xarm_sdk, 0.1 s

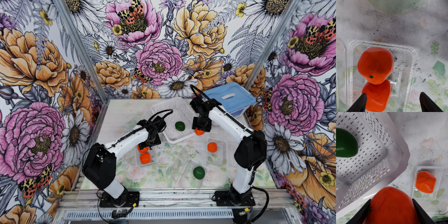R 338 -143 158, 13 -5 -99, -23 -97 2, 54. L 270 165 108, 22 14 -97, 34 -94 -6, 74. Camera -133 58 886, 64 -1 -77, -1 -100 1
right.set_servo_cartesian([337.8, -142.6, 158.4, 179.0, -8.1, -13.0])
right.set_gripper_position(488)
left.set_servo_cartesian([269.7, 164.8, 108.2, -176.2, -14.7, 18.9])
left.set_gripper_position(674)

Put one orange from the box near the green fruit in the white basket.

right.set_servo_cartesian([361.1, -110.3, 166.9, 181.7, -9.2, -6.8])
right.set_gripper_position(197)
left.set_servo_cartesian([258.6, 182.0, 110.9, -172.7, -15.8, 20.0])
left.set_gripper_position(662)
